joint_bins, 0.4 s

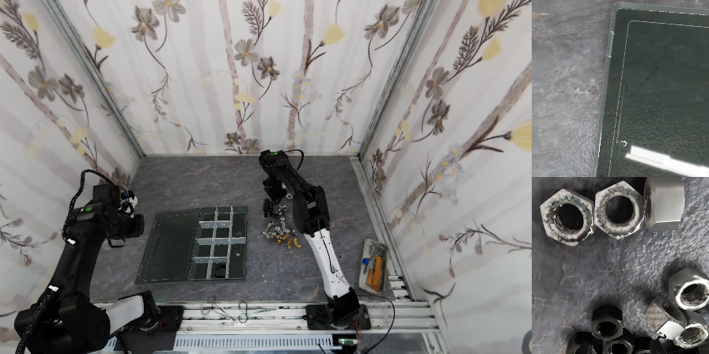R joints 23 145 135 -81 0 84, 444 -112 40, -2 -2 -100, -88 -48 3, 32. L joints 16 67 59 -64 3 5, 238 365 162, 32 5 -95, 16 -99 0, 20. Camera -130 -74 887, 64 0 -77, -1 -100 0

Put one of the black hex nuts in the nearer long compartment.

128 127 117 138 128 128 88 128 128 128 128 128 128 54
